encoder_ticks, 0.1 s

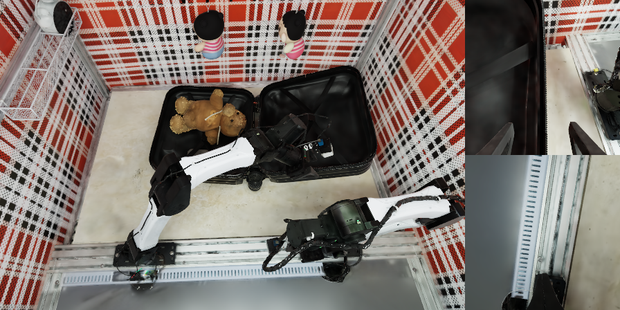R joints 99 42 43 -70 0 -1, -25 -149 143, -7 36 -93, 99 16 -1, 0. L joints -62 122 110 -30 28 23, 201 -244 205, -11 -79 -60, -99 13 1, 54. Camera -166 17 930, 50 -1 -86, -4 -100 -1
3179,2527,2539,1252,2046,2040,0,1342,3438,3302,1705,2362,2305,54

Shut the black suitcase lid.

3179,2527,2539,1252,2046,2040,0,1330,3468,3316,1735,2351,2293,53
